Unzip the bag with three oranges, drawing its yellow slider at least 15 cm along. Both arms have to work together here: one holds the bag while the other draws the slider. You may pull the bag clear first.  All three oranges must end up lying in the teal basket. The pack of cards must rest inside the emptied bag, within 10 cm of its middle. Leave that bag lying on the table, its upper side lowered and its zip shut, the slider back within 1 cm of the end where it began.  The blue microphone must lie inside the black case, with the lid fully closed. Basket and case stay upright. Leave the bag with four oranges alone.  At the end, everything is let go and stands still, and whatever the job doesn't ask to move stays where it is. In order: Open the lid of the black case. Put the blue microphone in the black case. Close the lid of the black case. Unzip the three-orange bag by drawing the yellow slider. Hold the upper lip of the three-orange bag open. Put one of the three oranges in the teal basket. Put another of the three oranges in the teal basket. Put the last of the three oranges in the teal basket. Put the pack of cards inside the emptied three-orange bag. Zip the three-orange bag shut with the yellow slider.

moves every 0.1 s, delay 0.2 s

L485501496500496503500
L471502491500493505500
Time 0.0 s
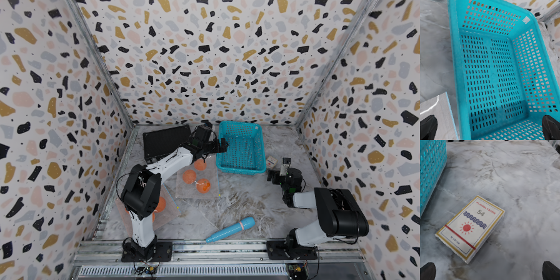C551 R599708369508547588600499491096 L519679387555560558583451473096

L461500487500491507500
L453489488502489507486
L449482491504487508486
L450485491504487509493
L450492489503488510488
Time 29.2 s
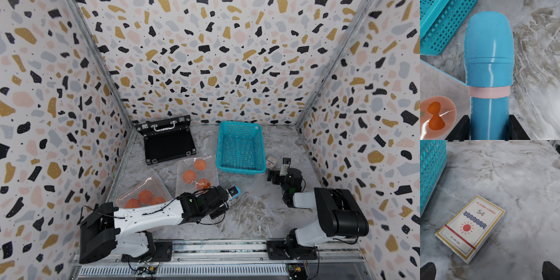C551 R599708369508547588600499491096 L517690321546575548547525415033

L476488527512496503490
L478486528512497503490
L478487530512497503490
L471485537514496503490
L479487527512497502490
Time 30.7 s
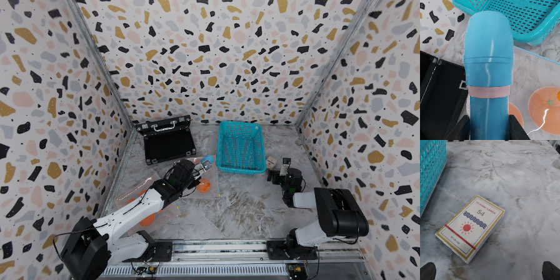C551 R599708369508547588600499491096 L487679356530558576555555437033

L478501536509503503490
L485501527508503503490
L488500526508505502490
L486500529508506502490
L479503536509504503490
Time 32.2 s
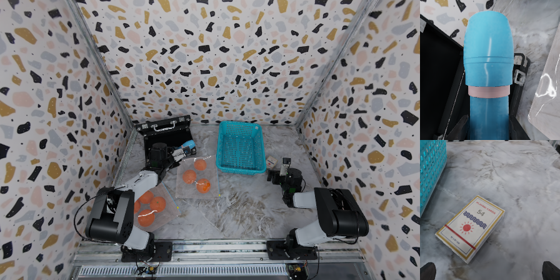C551 R599708369508547588600499491096 L462689387529550582544569442033

L489501531508511503490
L482505539508511504490
L486504529506508503490
L489506525505512504490
L491508527504515504490
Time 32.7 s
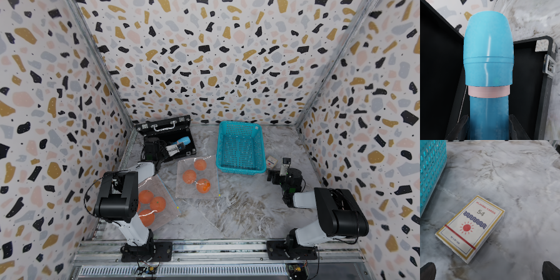C551 R599708369508547588600499491096 L454694398533549581538572441033

L486514532503517505490
L486522526499519506490
L492526518496523506490
L499528513496519504490
L502530508497514502490
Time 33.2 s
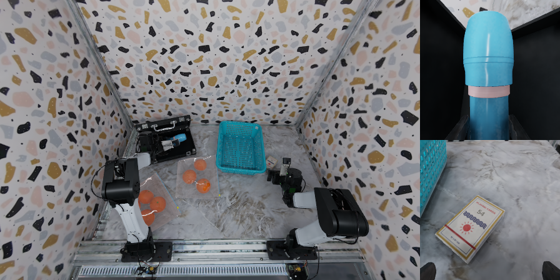C551 R599708369508547588600499491096 L448698411542549576523576439033

L503532503497509500490
L503524502497506499490
L500517505499504498490
L499511507501503498490
L499511507501503498490
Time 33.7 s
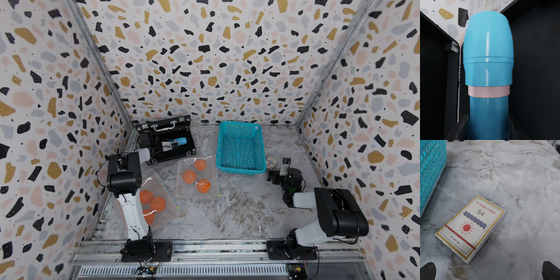C551 R599708369508547588600499491096 L448707413548553570514574434033

L498512507
L498511507
L498510508
L497509508
L498508507
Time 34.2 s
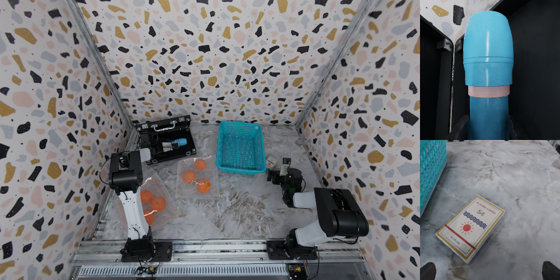C551 R599708369508547588600499491096 L447711415549554569514573433033

L498506505
L499504504
L499504503
L499504502
L499504502
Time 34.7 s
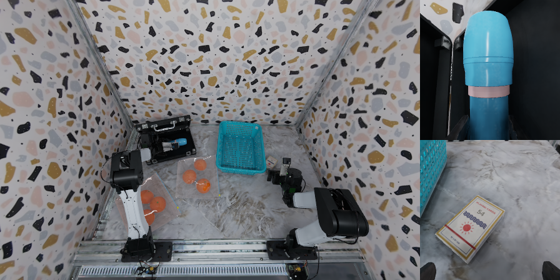C551 R599708369508547588600499491096 L447712416549553569514574434033

L499504502
L499505502
L500505500
L501505498
L502505497
L501505497
